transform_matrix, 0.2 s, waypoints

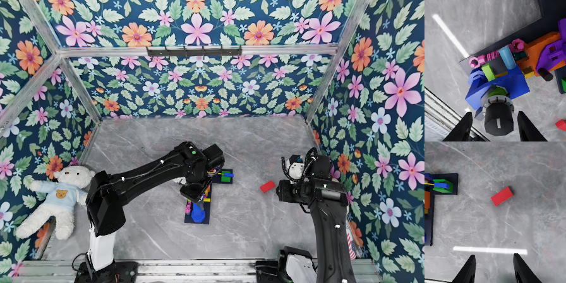R 218 -305 180, 45 18 -88, 0 -98 -20, 42. L 231 -4 129, -2 0 -100, 85 -53 -1, 52. Camera -119 -67 883, 62 1 -78, 0 -100 -1
right matrix: 0.894 -0.004 0.447 0.218 -0.094 -0.979 0.181 -0.305 0.437 -0.204 -0.876 0.180; gripper: 0.042
left matrix: 0.529 0.848 -0.018 0.231 0.849 -0.529 0.000 -0.004 -0.010 -0.015 -1.000 0.129; gripper: 0.052

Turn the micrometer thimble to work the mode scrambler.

right matrix: 0.894 -0.004 0.448 0.217 -0.095 -0.979 0.180 -0.305 0.438 -0.203 -0.876 0.179; gripper: 0.043
left matrix: 0.526 0.850 -0.004 0.233 0.850 -0.526 0.003 -0.004 0.000 -0.005 -1.000 0.130
